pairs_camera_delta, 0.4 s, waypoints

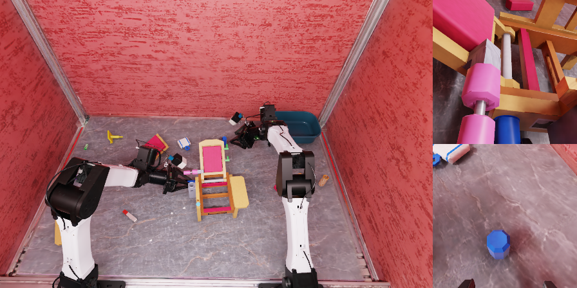R 81 -29 1074, -71 11 69, 43 -71 55, 45. L -104 146 933, 92 24 30, 11 60 -79, 18. Camera 872, 2 -63 -78

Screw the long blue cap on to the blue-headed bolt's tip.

R: position x=-6 y=+3 z=-3 rotation rx=-2.1 ry=-1.9 rz=+0.4 grip=-1 | L: position x=+0 y=+0 z=+0 rotation rx=+0.4 ry=+0.2 rz=-0.1 grip=-4
